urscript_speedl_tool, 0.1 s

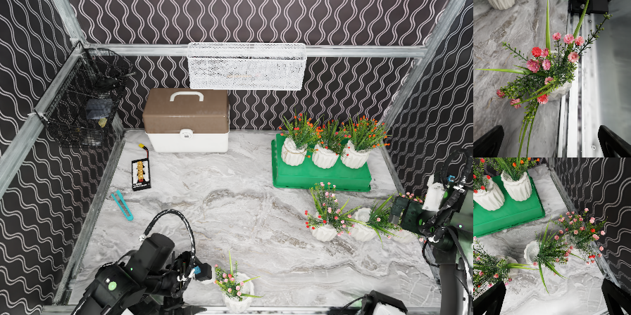R 449 616 327, 26 71 65, 93 0 -37, 99. L -87 761 190, 70 71 7, 10 0 -99, 99. Camera 894, 1 77 63, 100 -1 0

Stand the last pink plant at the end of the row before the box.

speedl(in_tool([0.000, 0.000, 0.000, 0.00, 0.00, 0.00]), a=5) # right
rq_move(0) # right
speedl(in_tool([0.025, -0.046, 0.034, 0.28, 0.09, -0.06]), a=5) # left
rq_move(0) # left
